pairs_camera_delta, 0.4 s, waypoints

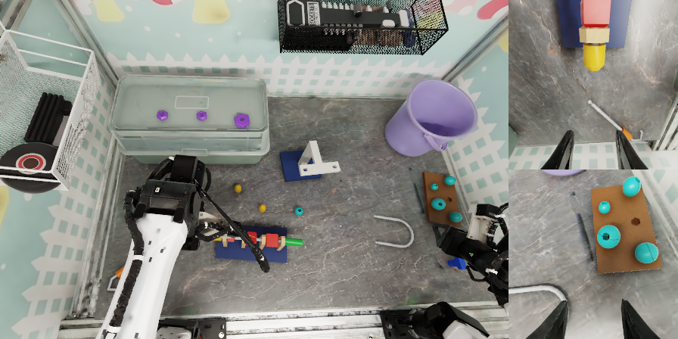R 538 170 700, 7 -28 96, 96 29 2, 50. L -155 147 594, -15 40 90, -6 91 -41, 36. Camera 750, 7 -40 -91

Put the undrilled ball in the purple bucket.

R: position x=+46 y=-13 z=+7 rotation rx=-1.3 ry=+8.4 rz=+13.1 grip=+1 | L: rotation rx=-0.1 ry=+0.0 rz=+0.0 grip=+1
